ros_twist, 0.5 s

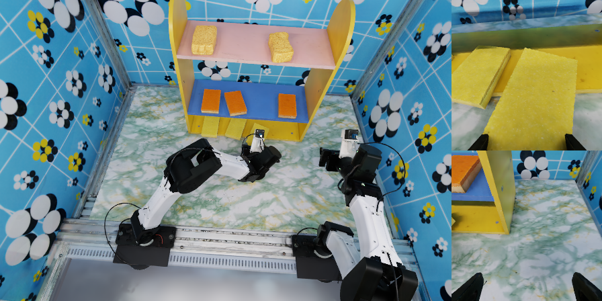R 296 -341 163, 87 0 -49, 0 -100 0, 89. L 380 -68 43, 90 1 -43, -2 -100 -7, 63. Camera -175 25 871, 53 2 -85, 6 -100 1

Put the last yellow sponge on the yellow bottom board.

right_twist: {linear: {x: 0.000, y: 0.000, z: 0.000}, angular: {x: 0.00, y: 0.00, z: 0.00}}
right_gripper: {position: 0.090}
left_twist: {linear: {x: 0.001, y: -0.001, z: 0.000}, angular: {x: 0.00, y: -0.01, z: 0.00}}
left_gripper: {position: 0.059}
